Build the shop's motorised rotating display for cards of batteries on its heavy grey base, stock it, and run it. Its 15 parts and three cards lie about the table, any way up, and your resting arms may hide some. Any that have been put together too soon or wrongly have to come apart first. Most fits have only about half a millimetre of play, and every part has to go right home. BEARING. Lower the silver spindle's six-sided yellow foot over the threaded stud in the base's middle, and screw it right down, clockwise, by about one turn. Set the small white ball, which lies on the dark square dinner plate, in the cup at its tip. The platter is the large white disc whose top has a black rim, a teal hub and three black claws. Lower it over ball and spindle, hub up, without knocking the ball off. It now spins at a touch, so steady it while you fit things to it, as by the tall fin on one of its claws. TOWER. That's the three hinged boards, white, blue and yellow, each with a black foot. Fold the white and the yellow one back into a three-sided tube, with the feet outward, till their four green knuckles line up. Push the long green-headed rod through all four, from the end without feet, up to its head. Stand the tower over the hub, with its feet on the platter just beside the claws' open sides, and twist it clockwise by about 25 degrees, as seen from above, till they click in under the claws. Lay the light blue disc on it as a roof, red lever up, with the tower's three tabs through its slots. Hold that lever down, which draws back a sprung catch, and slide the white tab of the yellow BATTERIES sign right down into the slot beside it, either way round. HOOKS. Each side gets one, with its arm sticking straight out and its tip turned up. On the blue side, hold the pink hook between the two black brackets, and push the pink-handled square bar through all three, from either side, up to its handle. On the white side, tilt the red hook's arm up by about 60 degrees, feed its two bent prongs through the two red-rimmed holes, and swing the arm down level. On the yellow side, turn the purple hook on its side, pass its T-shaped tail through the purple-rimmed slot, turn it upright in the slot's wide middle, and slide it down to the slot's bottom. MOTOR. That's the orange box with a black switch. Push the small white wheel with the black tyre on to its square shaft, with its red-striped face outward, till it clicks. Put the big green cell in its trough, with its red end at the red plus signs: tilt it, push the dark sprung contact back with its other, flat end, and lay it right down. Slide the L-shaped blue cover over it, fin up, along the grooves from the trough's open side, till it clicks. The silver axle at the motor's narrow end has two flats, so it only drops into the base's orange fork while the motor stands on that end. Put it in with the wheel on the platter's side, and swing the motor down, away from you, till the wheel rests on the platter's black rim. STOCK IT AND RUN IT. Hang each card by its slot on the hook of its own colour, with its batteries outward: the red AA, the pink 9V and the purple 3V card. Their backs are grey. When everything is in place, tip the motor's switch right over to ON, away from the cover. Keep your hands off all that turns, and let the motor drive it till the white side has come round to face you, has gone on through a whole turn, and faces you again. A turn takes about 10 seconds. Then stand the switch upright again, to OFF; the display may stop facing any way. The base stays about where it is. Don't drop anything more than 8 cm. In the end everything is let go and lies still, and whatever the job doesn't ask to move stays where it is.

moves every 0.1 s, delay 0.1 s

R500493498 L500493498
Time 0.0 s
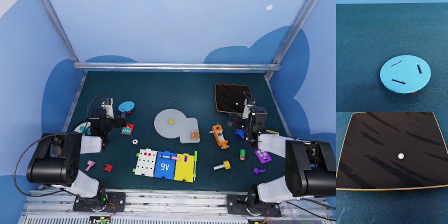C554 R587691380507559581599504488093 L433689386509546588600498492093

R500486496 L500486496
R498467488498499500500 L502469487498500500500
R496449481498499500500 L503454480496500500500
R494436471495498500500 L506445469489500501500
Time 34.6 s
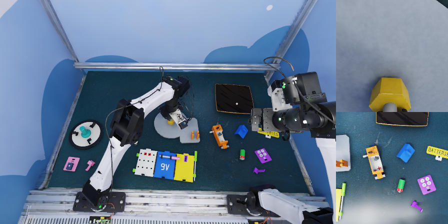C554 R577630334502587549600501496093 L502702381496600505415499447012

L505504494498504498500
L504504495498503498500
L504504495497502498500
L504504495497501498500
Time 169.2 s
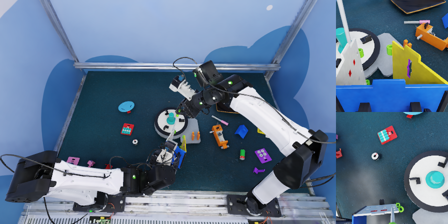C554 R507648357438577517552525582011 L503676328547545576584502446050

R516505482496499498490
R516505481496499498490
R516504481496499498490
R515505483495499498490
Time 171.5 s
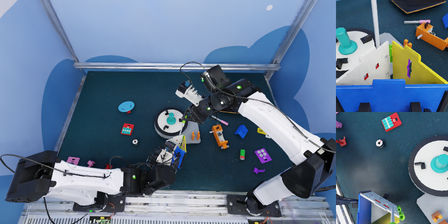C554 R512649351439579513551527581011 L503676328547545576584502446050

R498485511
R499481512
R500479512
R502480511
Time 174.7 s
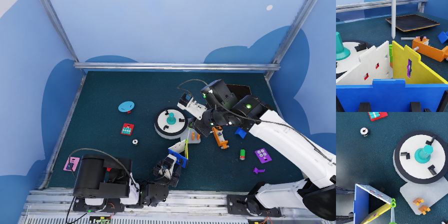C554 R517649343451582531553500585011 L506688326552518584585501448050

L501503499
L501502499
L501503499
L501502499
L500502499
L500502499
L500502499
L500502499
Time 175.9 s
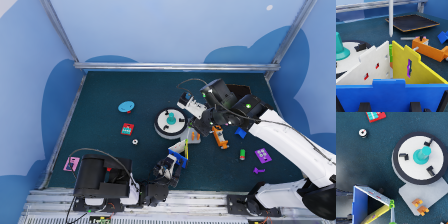C554 R517648344451581532554499584011 L506688326552518584585501447050

L500502500
R500501499 L500502500
R500502499 L500502500
R499504499500499499490
R498506499
R498507500
R499507500500500498490
R499507501
R500506501
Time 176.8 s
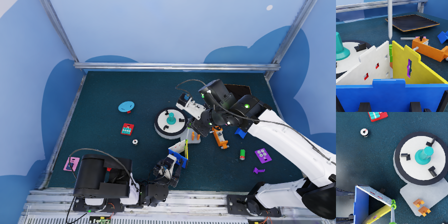C554 R516649343451582531553499585011 L506688326552518584585501447050

R501505502
R501504502
R501504502
R501504502
R501504502
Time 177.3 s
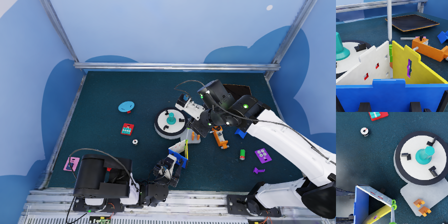C554 R516649343452582531553499585011 L506688326552518584585501447050

R501503501
R501502501
hold
hold
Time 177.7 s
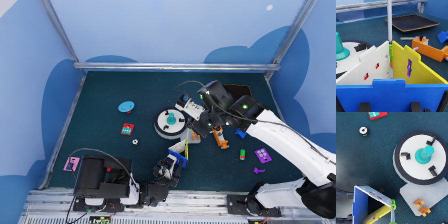C554 R516650343452582531553499585011 L506688326552518584585501447050

R501501501
R501502501
R501502501
R501503501
R501502501
R501502501
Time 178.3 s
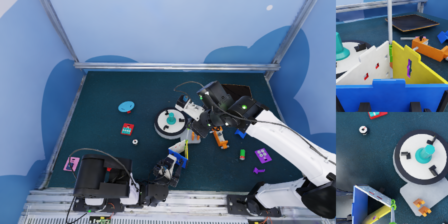C554 R516651343453583531553499585011 L506688326552518584585501447050

R501501502
R501500502
hold
hold
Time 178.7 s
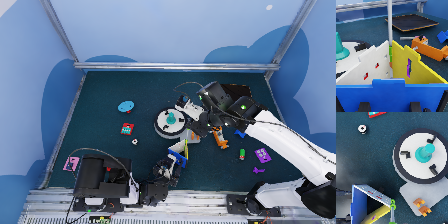C554 R516652344453583531553499585011 L506688326552518584585501447050

hold
hold
hold
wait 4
R501500500
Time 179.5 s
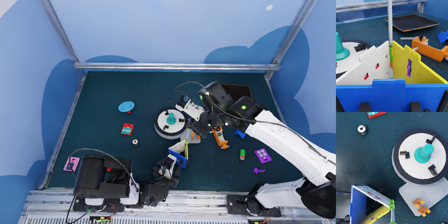C554 R516651344453583531553499585011 L506688326552518584585501447050

R501501500
R500502500
R500504499
R500505499
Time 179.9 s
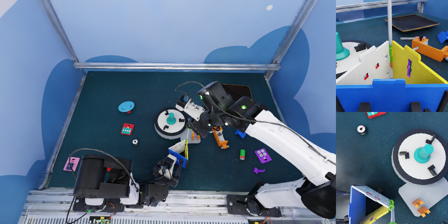C554 R516652344453582531553499585011 L506688326552518584585501447050

R501506500
R501504501
R501503501
R500503501
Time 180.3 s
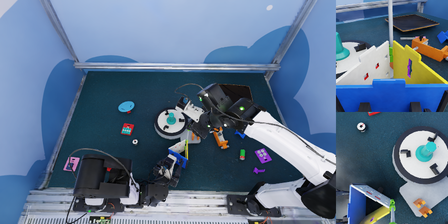C554 R516654344453583530553499585011 L506688326552518584585501447050

R500503500
R500503500
R501503500
R501503500
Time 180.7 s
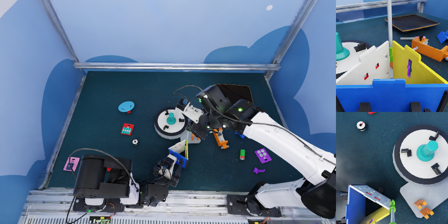C554 R516656344453583530553500585011 L506688326552518584585501447050

R501501500
hold
R502497500
R502496500
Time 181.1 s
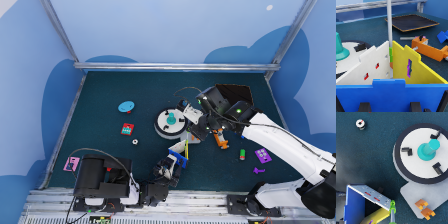C554 R516658344453583530553500585011 L506688326552518584585501447050

R502496500
R501496500
R501497500
R501498501
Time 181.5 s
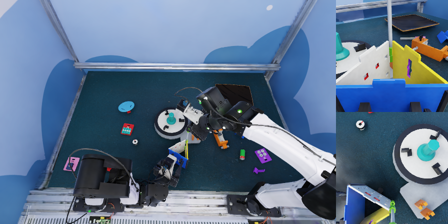C554 R516657344452583530553499585011 L506688326552518583585501447050

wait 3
R500501501
R500503500
R500507500
R500510501501501501490
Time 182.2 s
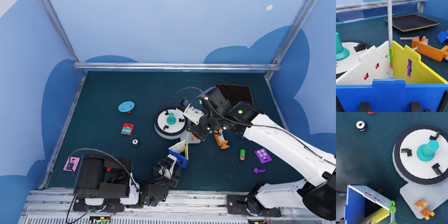C554 R516658344452582530553499585011 L506688326552518583585501447050

R500513501
R500514501
R500514501
R499514501
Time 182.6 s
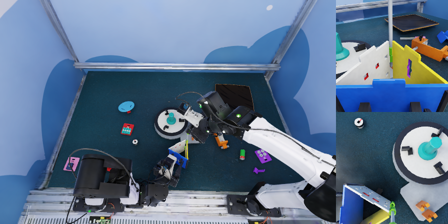C554 R517662344452582531553499585011 L506688326552518583585501447050

R499514501
R500513501
R500509501
R500508501
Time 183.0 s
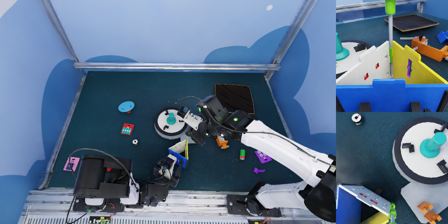C554 R517667344452582531553499585011 L506688326552518583585501447050

R500507501
R500507501
R500507501
R500507501
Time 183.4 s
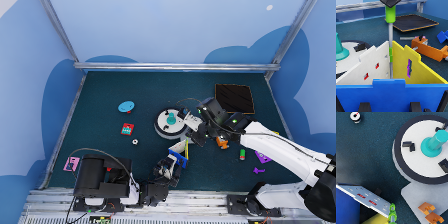C554 R517669344452582531553499585011 L506688326552518583585501447050

R500508501
R499508501
R500506501
R500505501
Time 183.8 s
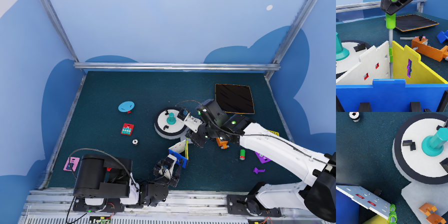C554 R517671344451582531553499585011 L506688326552518583585501447050

R500505501
R499505501
R499505501
R499505501
R500505501
R500505501
R499505501
R500505501
R500505501
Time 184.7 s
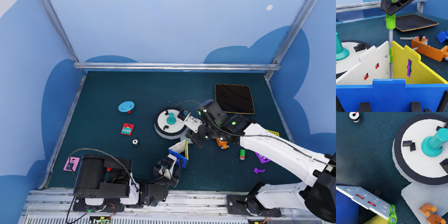C554 R517671344451581532553499585011 L506688326552518583585501447050

R500504501
R500504501
R500505501
R500504501
R499504500499500499509
R499503500
R498501500
R498497499499499498500
R498493499
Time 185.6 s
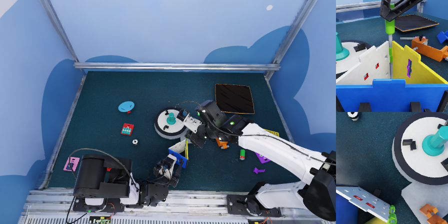C554 R517672344452582531553499585011 L506688326552518583585501447050

R498491500
R499491500
R499491500
R499493500
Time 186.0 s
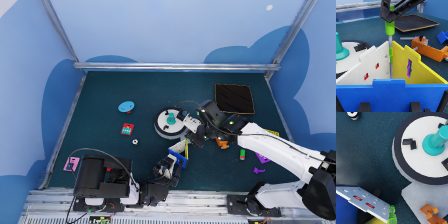C554 R516673345452582531553499585011 L506688326552518583585500447050

R499494500
R500496500
R500498500
R500500500
R500502500
R500504500
R499504500
R499502500
R500501500
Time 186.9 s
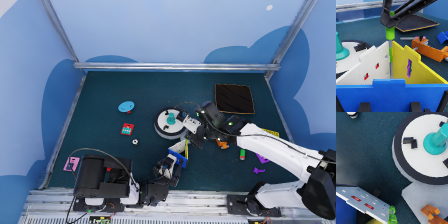C554 R516674345452582531553499585011 L506688326552518584585500447050

hold
hold
R500498499
R500497499
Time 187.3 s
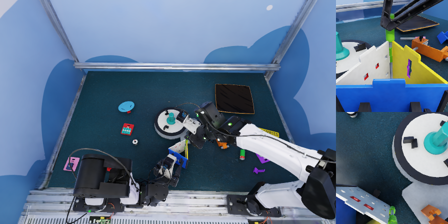C554 R516675345452582531553499585011 L506688326552518584585500447050

R500497500
R500497500
R500497499
R500497499
R500497500
R500497500
R500497500
R500497500
R500498500
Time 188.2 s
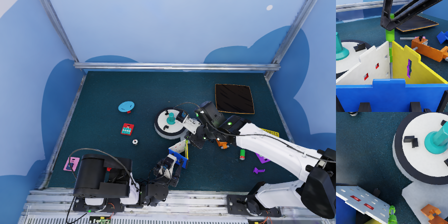C554 R516675345453583530552499585011 L506688326552518583585500447050

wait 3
R500500500500501500500
R500502501
R501503501
R501506502
R501508501
R501509501
R501511501
R501512502
R501512502
R501511502
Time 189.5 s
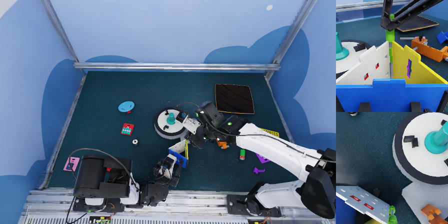C554 R516675344453583530552499585012 L506688326552518583585500447050

R501510502
R501510502
R501510502
R501508502
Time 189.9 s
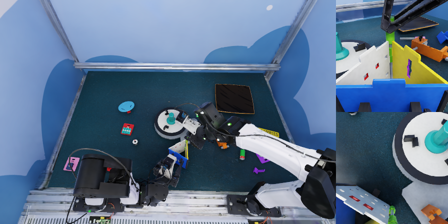C554 R516676344452583530552499585012 L506688326552518583585500447050

R501505502
R501503501
R500503501
R501503501
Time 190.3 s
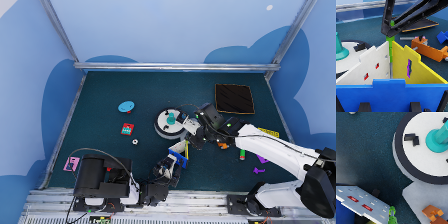C554 R516677345452582530552499585012 L506688326552518583585500447050

R501503501
R501503501
R501502501
R501502501
R501502501
R501503501
R501502501
R501502501
hold
R501501501500500500514
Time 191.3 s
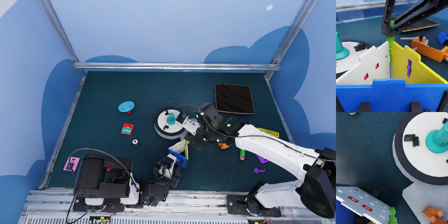C554 R516677345452582530552499585012 L506688326552518584585500447050

R501500501500500500511
R500498499500500500509
R498494496
R499492496
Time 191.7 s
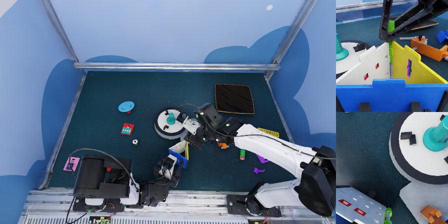C554 R517679346453583531554499584024 L507688326552518583585501447050

R499492495
R501487494
R503483493 L499500502
R506475491 L499500502500499499507
R510467488 L499501503
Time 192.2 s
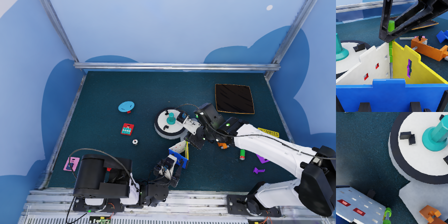C554 R517679346454583531554498584025 L507688326552518583585501447050

R516457488 L499501503499499499514
R521452489501498502500 L499500503499499499512
R530455490501497502500 L500496502500498497509
R533464486499495501500 L504484503501497490500
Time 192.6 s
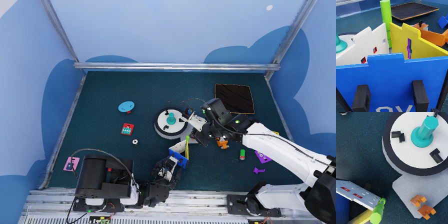C554 R523670347455582534557497582025 L505693325552524582582509444062

R526474483497494501500 L505481504501496487500
R520478481497492502500 L505480505500496487500
R515479481497491503500 L505481504500497489500
R513478481498491504500 L504484503500497491500
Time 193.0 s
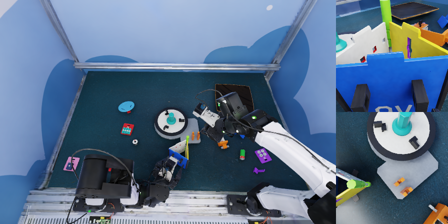C554 R534666347458583536559495581025 L506692325553523582583507445063

R509477483498492504500 L502486503500498493500
R503478482499492505500 L501490502500498495500
R501479483499492505500 L501494502497499499500
R501480483499493505500 L501498501494500502500
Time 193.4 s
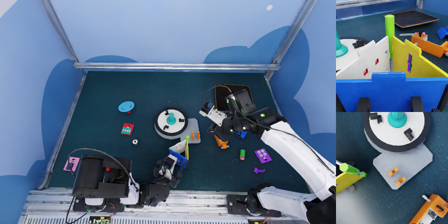C554 R540664347458584534558495582025 L506689326552520583584501446063

R501480484499493505500 L500501500492500506500
R498480484499493505500 L499509499493502508500
R495480484499493505500 L499516497488503514500
R492481484499494506500 L499518497483504518500
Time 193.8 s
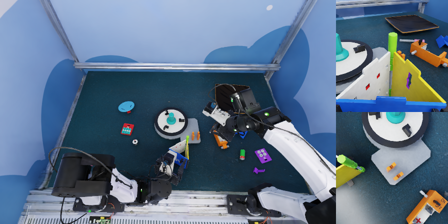C554 R542664347458584534557495582025 L507684327551523583586495449063

R492482485499494506500 L500514497478504519500
R492483485499495506500 L497518496475504521500
R492483485499495505500 L492528494474505525500
R493485487500495505500 L488532491474505526500
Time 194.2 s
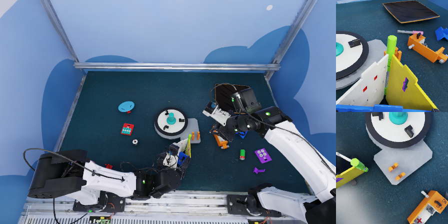C554 R542662346457584533556496583025 L510681328550539577586492449063

R495491491499497503500 L486530489478505523500
R497498494499498502500 L487525489483504518500
R498501497 L488521489488504514500
L491516492492503510500
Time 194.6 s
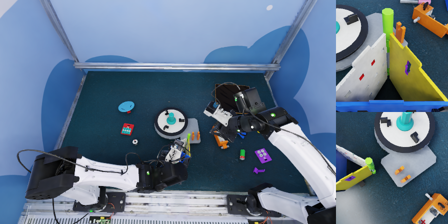C554 R541659343453582532554498584025 L509685328543559568585498448063

L493511494494502507500
L495508495496502505500
L497506496497502504500
L498504497498502503500
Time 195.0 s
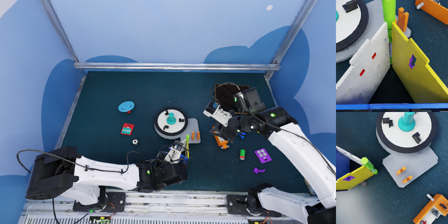C554 R541659343452582531553499585025 L507688327540564565585500447063

L499502498
hold
hold
hold
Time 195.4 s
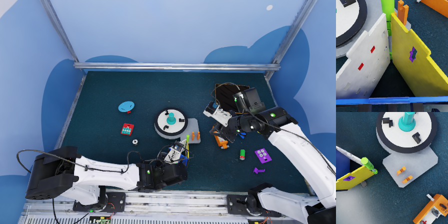C554 R541659343452582531553499585025 L507689326540566563584501446063

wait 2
L501498500500500499492
L501498501500500499492
L501498501500500499472
L500499500500500500476
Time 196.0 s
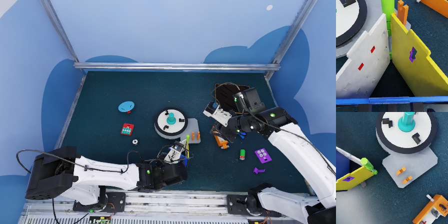C554 R540659343452582531553499585025 L507689326540566563584501446053

L500499500500500500483
L501499500500500500483
L501499500500500500483
hold
hold
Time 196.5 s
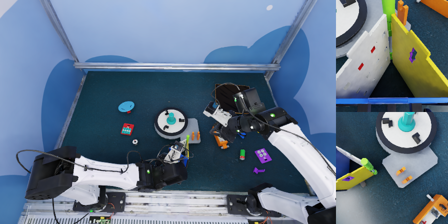C554 R541659343452582532553499585025 L507689326540566563584501446050

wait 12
L500496500
L500493500
L499486500
L498480500
L497480500
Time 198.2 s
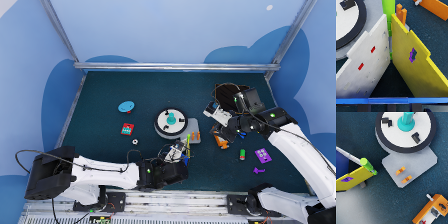C554 R541659343452582532553498585025 L507686326540566563584500446050

L497484500
L495493499
L494499499
L495501499
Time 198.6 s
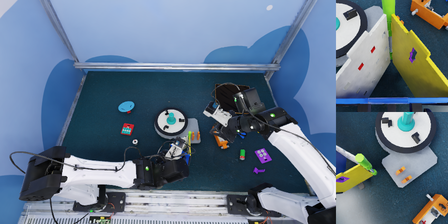C554 R541659343452582532553498585025 L508681326541566563584499446050

L496500500
L497499500
L498499500
L498499500
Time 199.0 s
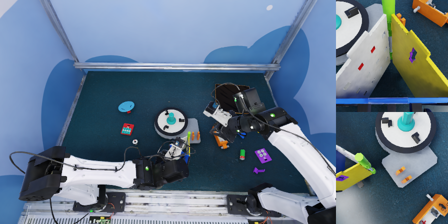C554 R541659343452582532553498585025 L507681326540566563584500446050

hold
hold
hold
hold
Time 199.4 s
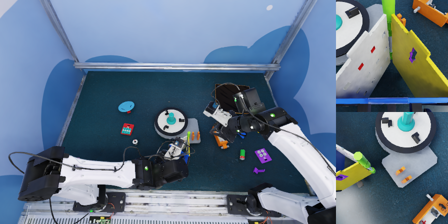C554 R541659343452582532553498585025 L507681326540566563584500446050

R506500500499504500500
R511500500499509500500
R527500501499522500500
R540499502499533500500
R552499504499543500500
R558499505498549501500
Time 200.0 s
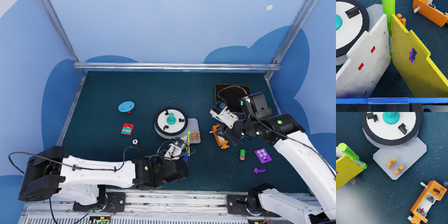C554 R548659342459581541569498573025 L507681326540566563584500446050

R559502504497550501500
R558503503496549501500
R545503501496539501500
R535503501496531500500
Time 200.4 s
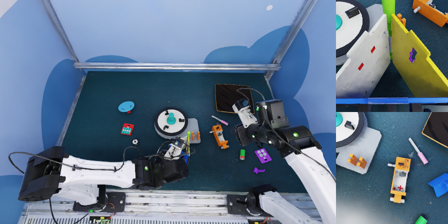C554 R564658343480581555594500535025 L507681326540566563584500446050

R522504500497519500500
R514503500498512500500
R509502500499507500500
R506502500499505499500
